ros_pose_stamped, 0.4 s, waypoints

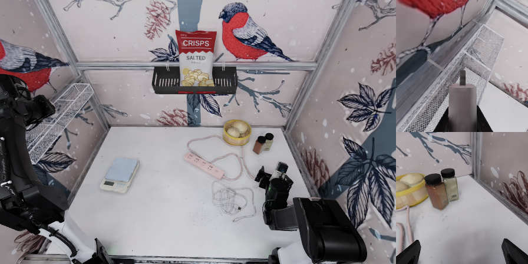R 355 -364 98, 92 -33 -24, -35 -94 -6, 94. L 421 528 396, 79 26 -56, 47 -84 28, 26. Camera -88 -37 802, 70 2 -71, 2 -100 -1
right_pose: {position: {x: 0.3549, y: -0.3636, z: 0.0979}, orientation: {x: 0.770, y: -0.158, z: 0.612, w: 0.086}}
right_gripper: {position: 0.0944}
left_pose: {position: {x: 0.4208, y: 0.5281, z: 0.3964}, orientation: {x: 0.837, y: 0.285, z: 0.467, w: 0.006}}
left_gripper: {position: 0.0259}

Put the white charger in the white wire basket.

right_pose: {position: {x: 0.3550, y: -0.3637, z: 0.0980}, orientation: {x: 0.770, y: -0.158, z: 0.612, w: 0.086}}
left_pose: {position: {x: 0.4383, y: 0.5469, z: 0.3669}, orientation: {x: 0.857, y: 0.252, z: 0.446, w: 0.051}}
left_gripper: {position: 0.0000}
